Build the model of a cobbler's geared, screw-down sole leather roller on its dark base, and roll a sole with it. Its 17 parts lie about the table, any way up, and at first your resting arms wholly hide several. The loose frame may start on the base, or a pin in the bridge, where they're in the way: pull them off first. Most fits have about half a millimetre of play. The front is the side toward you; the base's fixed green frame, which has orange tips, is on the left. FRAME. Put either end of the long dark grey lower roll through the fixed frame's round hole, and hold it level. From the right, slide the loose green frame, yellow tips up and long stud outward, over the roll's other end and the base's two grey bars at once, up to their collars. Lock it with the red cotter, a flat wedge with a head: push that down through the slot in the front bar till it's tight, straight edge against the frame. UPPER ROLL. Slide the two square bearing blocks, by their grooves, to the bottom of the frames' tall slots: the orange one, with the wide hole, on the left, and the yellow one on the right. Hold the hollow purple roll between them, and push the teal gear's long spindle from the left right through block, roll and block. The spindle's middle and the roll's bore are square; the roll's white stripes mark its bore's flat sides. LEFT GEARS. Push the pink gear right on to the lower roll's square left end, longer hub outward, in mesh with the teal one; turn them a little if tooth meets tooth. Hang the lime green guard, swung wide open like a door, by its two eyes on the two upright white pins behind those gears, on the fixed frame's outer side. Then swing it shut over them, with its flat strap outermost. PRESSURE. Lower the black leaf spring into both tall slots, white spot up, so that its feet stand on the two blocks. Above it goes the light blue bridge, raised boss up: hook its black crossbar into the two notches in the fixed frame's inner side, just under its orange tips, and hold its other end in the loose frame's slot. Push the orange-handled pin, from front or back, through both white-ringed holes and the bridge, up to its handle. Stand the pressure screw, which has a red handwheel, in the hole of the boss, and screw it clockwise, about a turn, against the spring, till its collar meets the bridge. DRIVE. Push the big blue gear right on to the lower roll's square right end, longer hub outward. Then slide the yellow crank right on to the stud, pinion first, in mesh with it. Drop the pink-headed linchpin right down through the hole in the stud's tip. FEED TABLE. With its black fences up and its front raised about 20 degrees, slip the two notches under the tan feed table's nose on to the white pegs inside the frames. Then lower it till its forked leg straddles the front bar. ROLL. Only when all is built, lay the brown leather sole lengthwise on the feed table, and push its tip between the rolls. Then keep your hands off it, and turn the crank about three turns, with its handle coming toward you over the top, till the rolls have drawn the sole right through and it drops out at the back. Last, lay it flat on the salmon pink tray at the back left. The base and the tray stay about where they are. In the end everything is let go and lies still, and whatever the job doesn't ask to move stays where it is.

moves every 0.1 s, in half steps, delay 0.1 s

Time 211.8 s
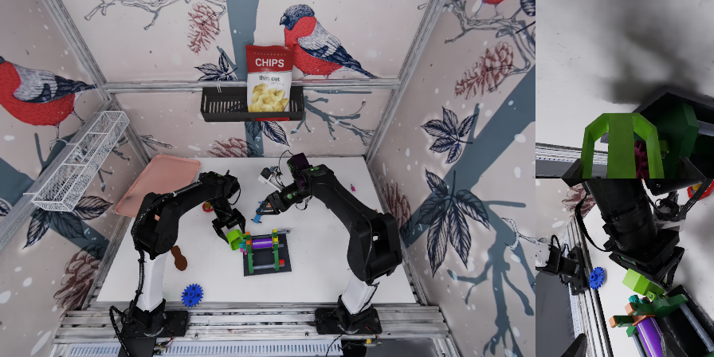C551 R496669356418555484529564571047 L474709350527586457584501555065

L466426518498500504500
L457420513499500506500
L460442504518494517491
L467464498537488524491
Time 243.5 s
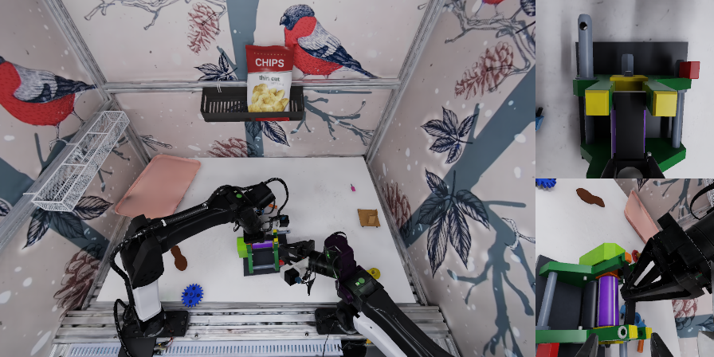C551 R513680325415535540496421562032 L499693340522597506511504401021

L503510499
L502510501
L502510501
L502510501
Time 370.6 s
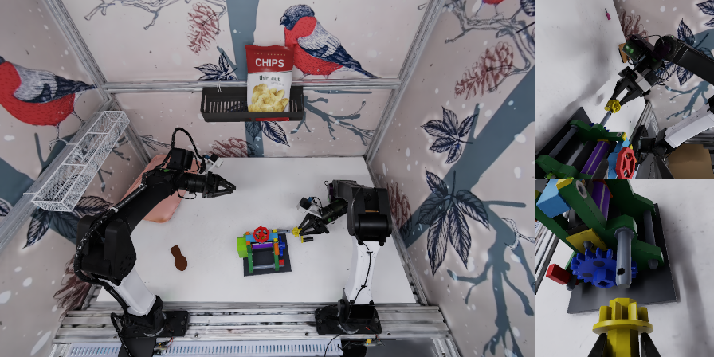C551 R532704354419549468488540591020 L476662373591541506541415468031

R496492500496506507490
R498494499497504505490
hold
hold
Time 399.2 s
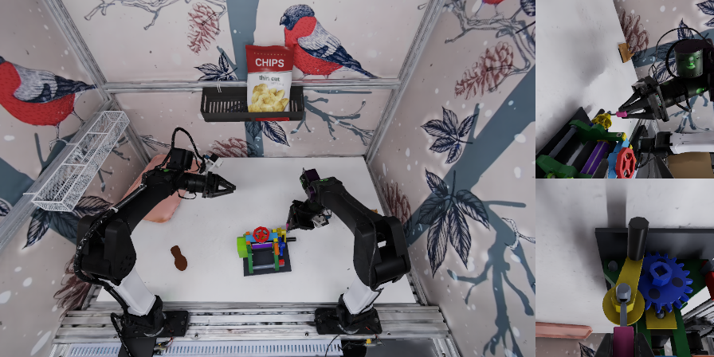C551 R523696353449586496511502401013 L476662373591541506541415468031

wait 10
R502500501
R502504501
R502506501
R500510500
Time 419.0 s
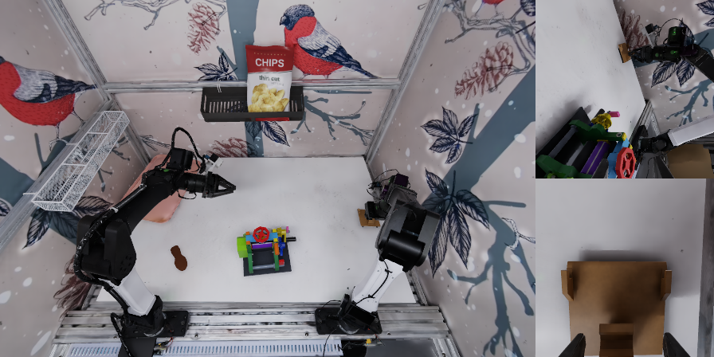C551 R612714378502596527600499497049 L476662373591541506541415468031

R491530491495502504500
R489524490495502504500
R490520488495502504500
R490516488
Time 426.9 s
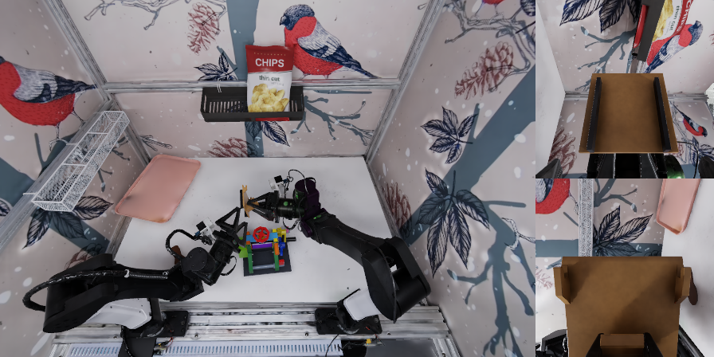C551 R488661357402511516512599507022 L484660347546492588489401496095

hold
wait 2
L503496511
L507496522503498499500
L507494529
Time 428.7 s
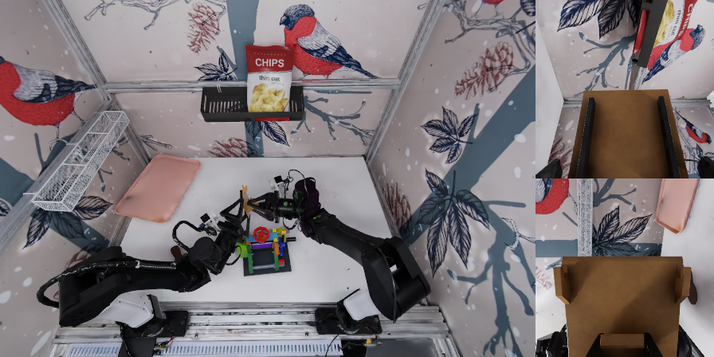C551 R488661357402511516512599507022 L486659354544492589490401496095

L504498502
hold
L500494500
L500496500
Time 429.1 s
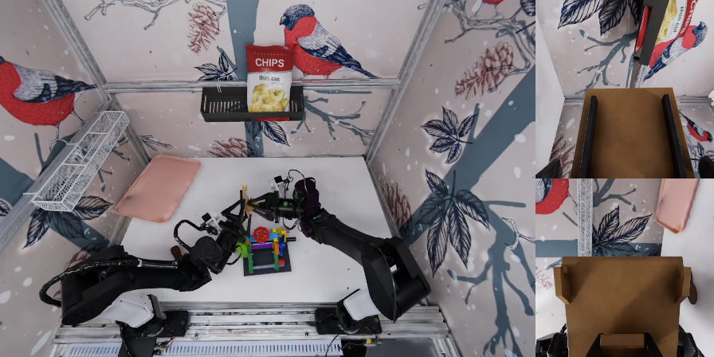C551 R488661357402511516512599507022 L487660355545492589490401496095

hold
hold
hold
hold
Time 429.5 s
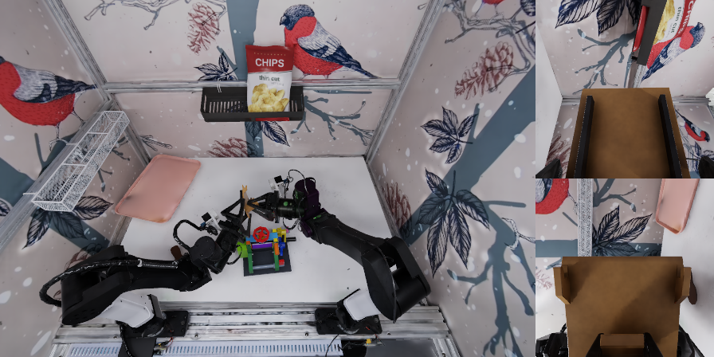C551 R488661357402511516512599507022 L487659355545491589489401495095

L500500500499500502460
L500500500499500502460
L498500499500500500460
L498498499500500500460
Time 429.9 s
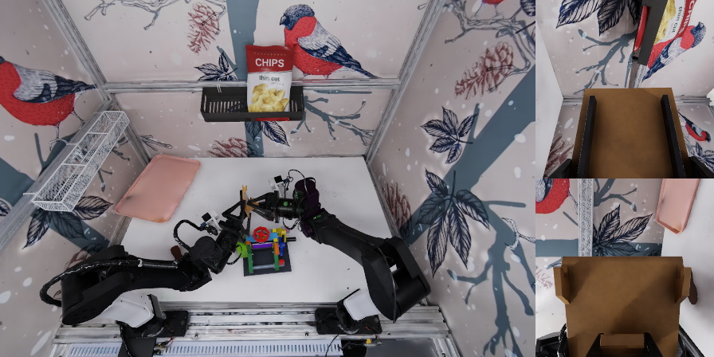C551 R488661357402511516512599507022 L487659355545491589490401496079

L498498499500500500460
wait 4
R500500500500500500514
R501498503500502500512
R501498503500502500510
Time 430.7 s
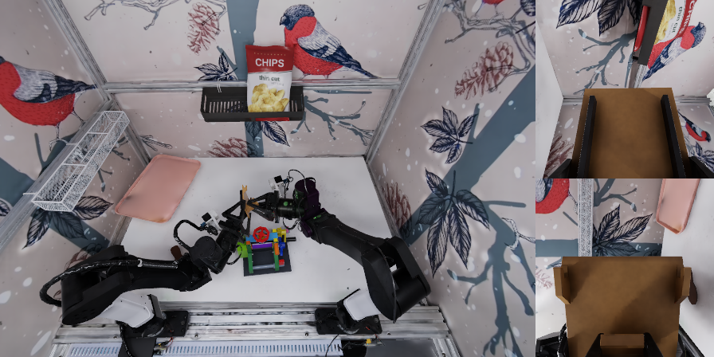C551 R488661357402511516512599507028 L487659355545492589490401496079

hold
R522496498
R543492496
R565482492504500502500
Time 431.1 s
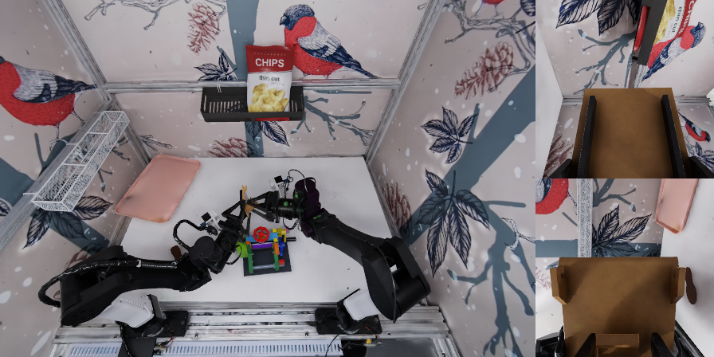C551 R489661358402512517513599507033 L487659355545491589490401496079

R575470483505500503500
R568430479520500504500
R559400482531504505500
R556370480542508506500
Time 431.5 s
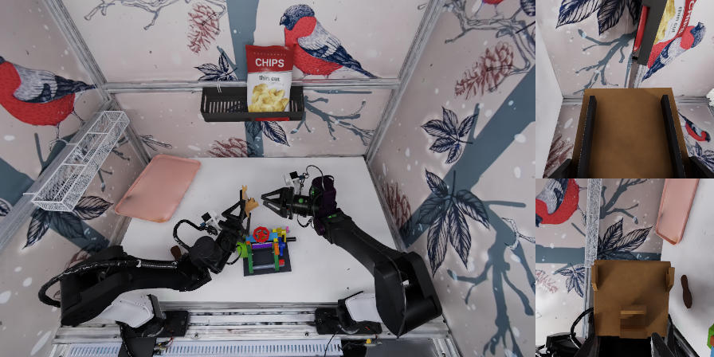C551 R501655359403509523512599511033 L487659355545491589490401496079

R558344481549512506500
R558334472554516506500 L530500502495504504490
R558338463554518504500 L558498506492506507490
R555346456555522502500 L604496509485510515490
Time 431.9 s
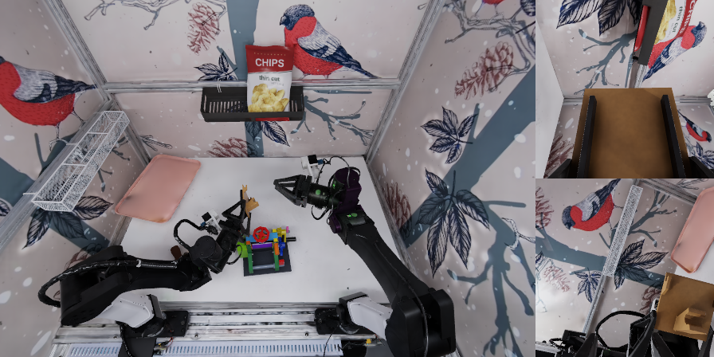C551 R510631357405499532511593536033 L488658355545492589490401496079

R552350457556526500500 L636506508479514523490
R547348459561530500500 L656522501472514532490
R546346461564534502500 L659534491468514540490
R543344462568538504500 L655542476466514548490
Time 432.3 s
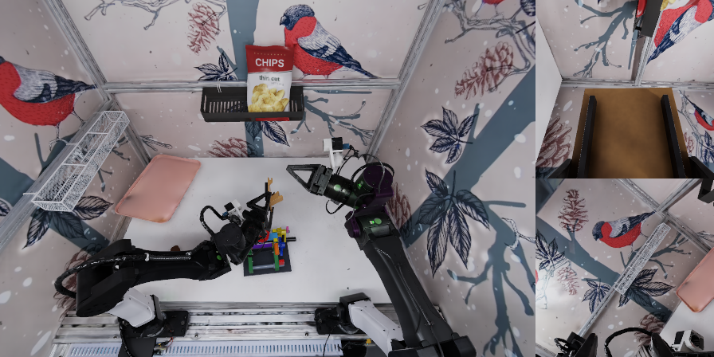C551 R518605350409486540515577562033 L510651356554499584494400502079

R543342466571542508500 L648548465467512553490
R544340464571546511500 L631550449468510556490
R545336463574548514500 L616554439469510558490
R544348455569544516500 L591558426472508562490
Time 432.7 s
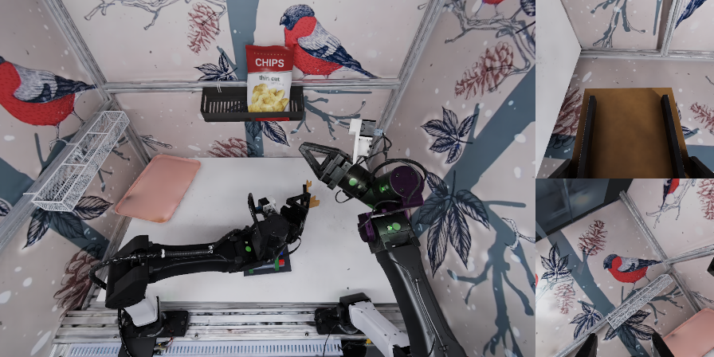C551 R524582344418468548527552581033 L537648350561518577511402514079

R547358455563542518500 L574560419475506564490
R544388460550536517500 L547566412479506566490
R538410463539530516500 L530570405482506568490
R526444477523520512500 L500580402486506574490
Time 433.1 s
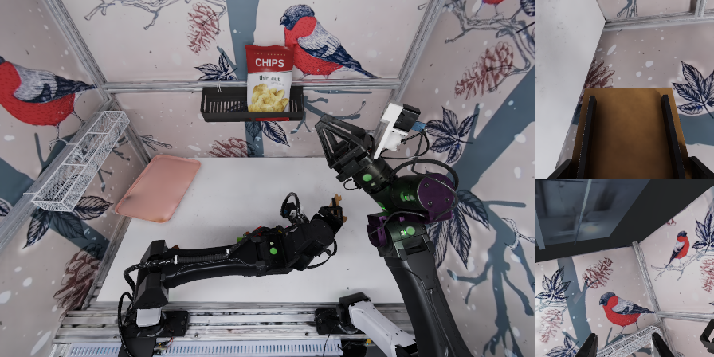C551 R529561336430448548540527588033 L553647336562538568532408522079

R518468487511512508500 L483582400489504576490
R513482493506506506500 L451592400494504585490
R509488496502504505500 L428600401500506590490
R507490495 L392618418506506600490
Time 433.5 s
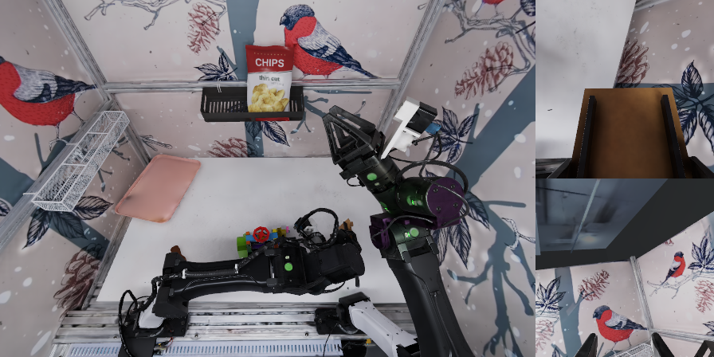C551 R531557335434443548544522587033 L555651318555558560557422524079

R507490495 L369630435511508608490
R506492494 L355642475515506605490
R502492492 L351650503516504599490
R501496494 L344648522516504590490
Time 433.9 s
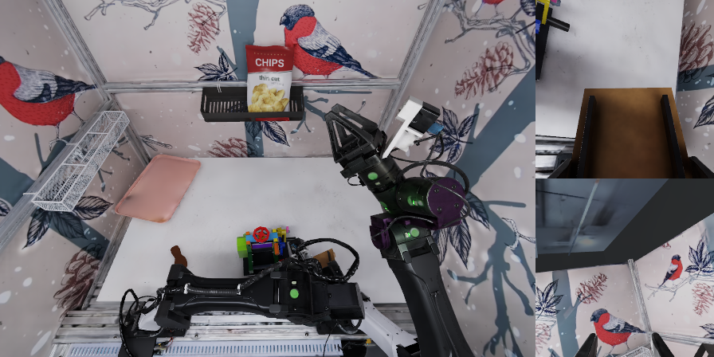C551 R532556335436441549546523586033 L540668305529577557587453518079

R500498496 L345610529515506571490
L359570532513506552490
L378552530513504541490
L402552532510496537490
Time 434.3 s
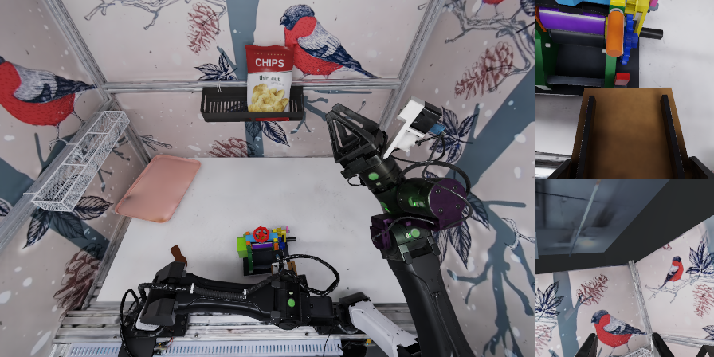C551 R532556334436441549545523586033 L517690307500582558598489515079

L411562532509490539490
L437554542508486531490
L454548548508484527490
L469536538507488522490
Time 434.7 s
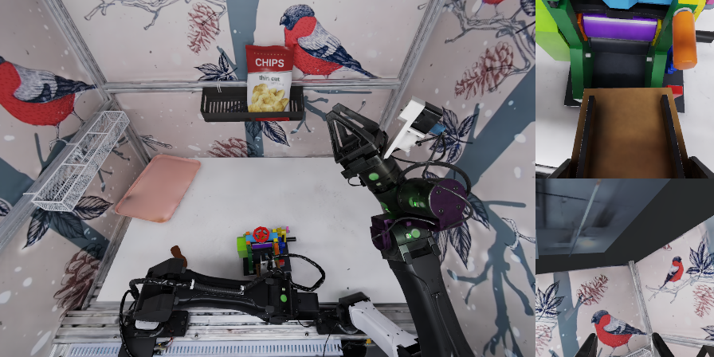C551 R532556334436441549545523586033 L506697311488581558598500520079

L474528523508494520490
L479514509508498515490
L481510506508500515490
L481510506508500515490
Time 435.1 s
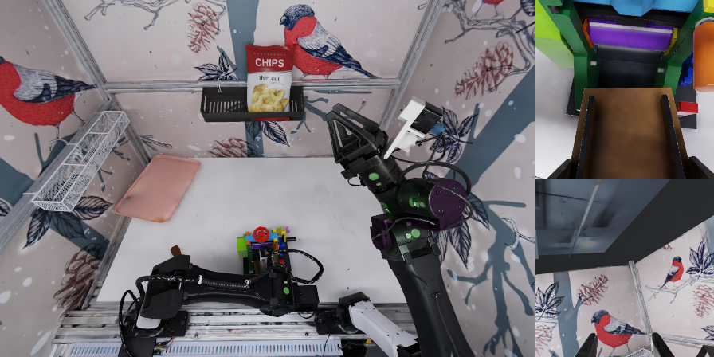C551 R532556334436441549545523586033 L505700315484581557597503524079

L481510506508500515490
L481508506508500515490
L483504507507500513490
L486500506504500509490
L491496504
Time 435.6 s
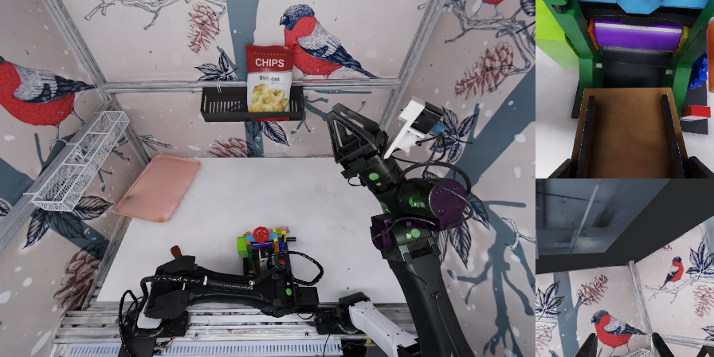C551 R532556334436441549545522586033 L503701315480578559597507524079

L495498502
hold
hold
hold
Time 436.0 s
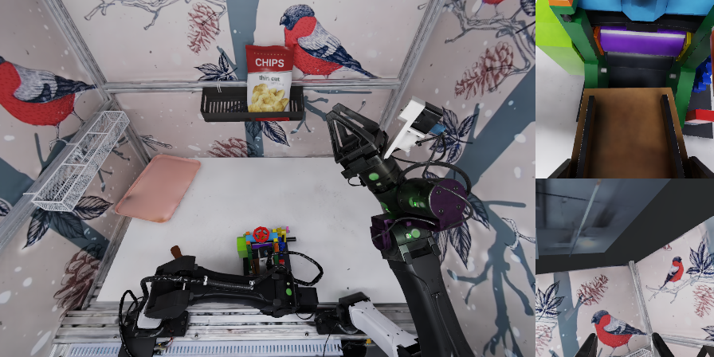C551 R532555334436441549545523586033 L503701316478577559597509524079

hold
L501502503
L500504509496500500490
L502504510
L501506512
L502508513
L504510514
L504510514
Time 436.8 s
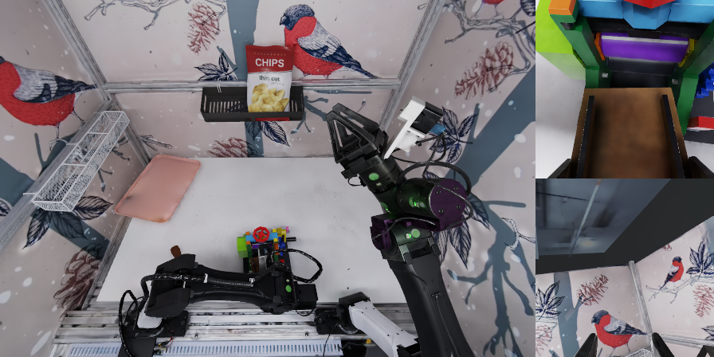C551 R532555334436441549545523586033 L502701317477577559596509525079

L504510514
L504508509
L506506506
L505506503
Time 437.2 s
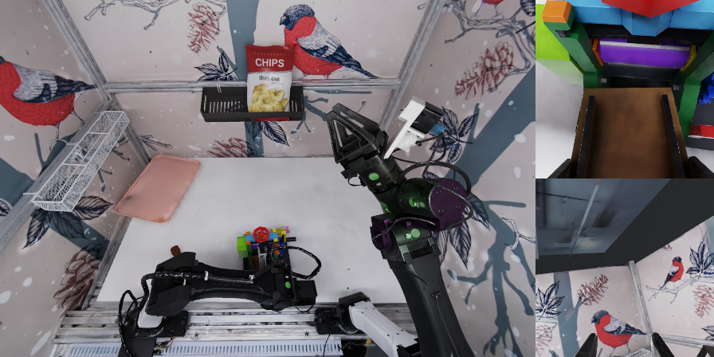C551 R532555334436441549545523586033 L502702319477578559596510525079

L506506501
L504506500
L504506502
L504504502
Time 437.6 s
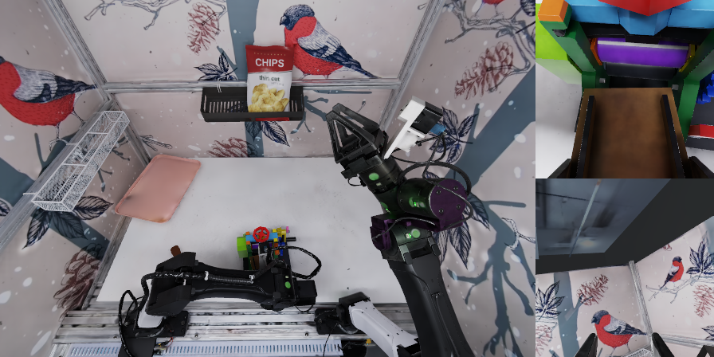C551 R532555334436441549545523586033 L502702319477578559596510524079

L504502500
L504500497
L504500497
L510498498
L516498499
L518498500
L520498501
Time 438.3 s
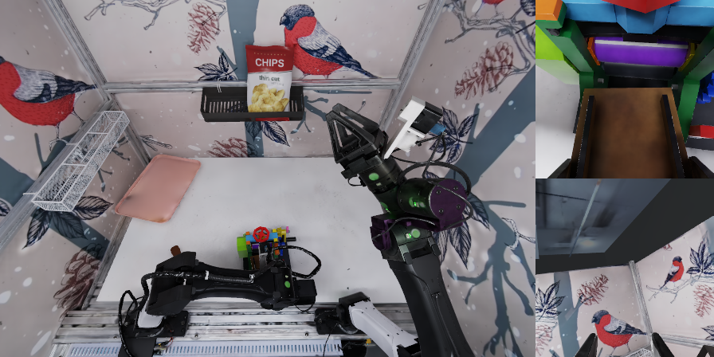C551 R532556334436441549545523586033 L502702319478578559597510524079

L515502501
L510504503
L508506506
L507504508501506498490
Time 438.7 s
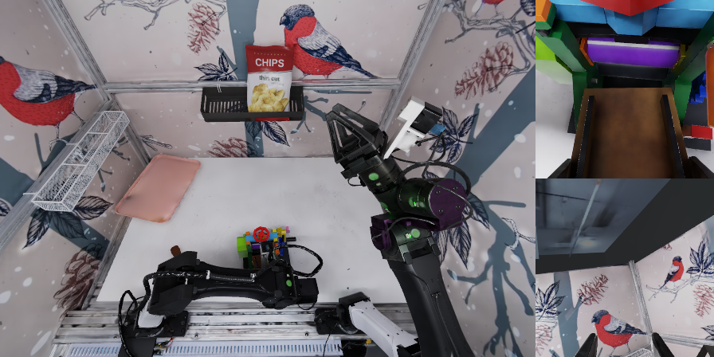C551 R532556334436441549545523586033 L504702320478578558597509524079

L504504509500512496490
L499506511502518492490
L496506512501522489490
L496504512502518492490
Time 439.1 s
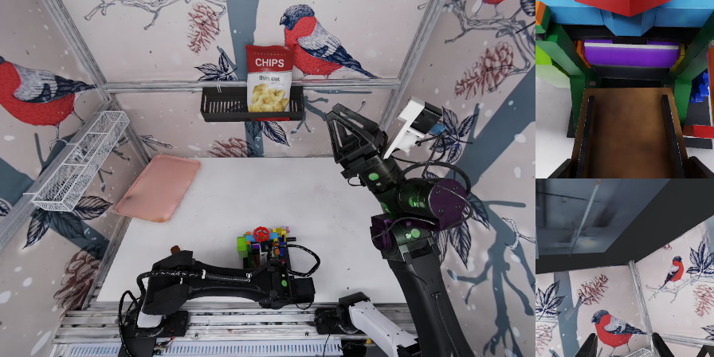C551 R532556334436441549545523586033 L503703320483579559598508518079

L499502511501512494490
L499494506502506496490
L500490504
L501490503
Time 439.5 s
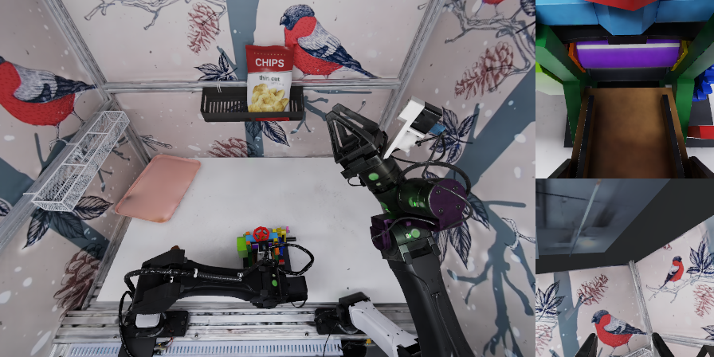C551 R532556334436441549545523586033 L502705321488579560599506512079

L501490503
L501490503
L501490503
L501490503
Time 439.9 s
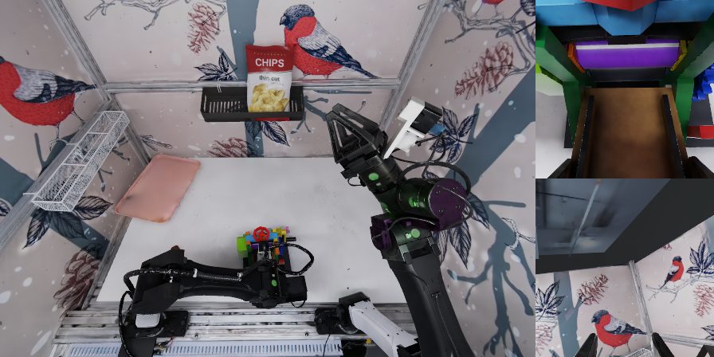C551 R532556334436441549545523586033 L502705321488579560599506512079

L501490503
L502492501
L500494500
hold
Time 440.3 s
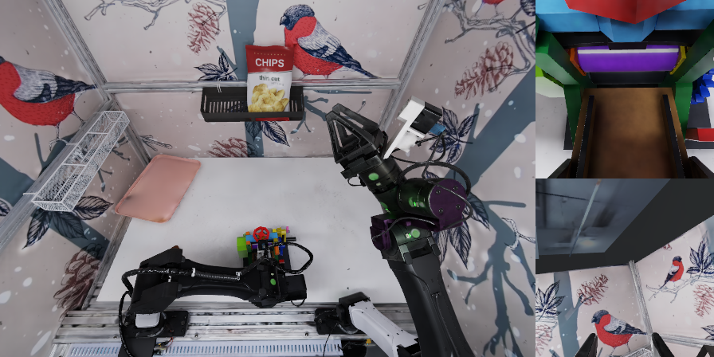C551 R532556334436441549545523586033 L502704322489579560599505512079

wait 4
L499500502
L500500504
L500504504
L500508504
L499508506
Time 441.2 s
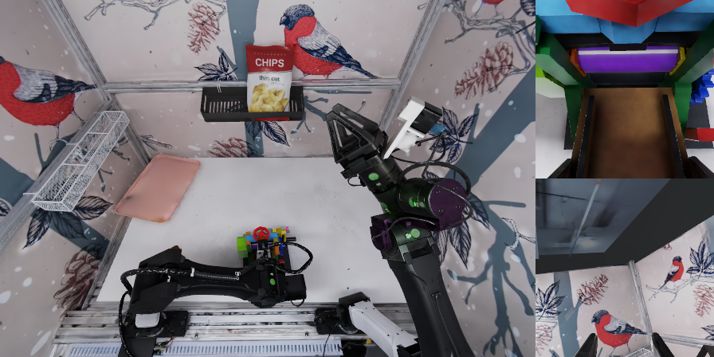C551 R532556334436441549545523586033 L502704322489579561599505512079

L499508511
L500506513
L499506515
L498506517
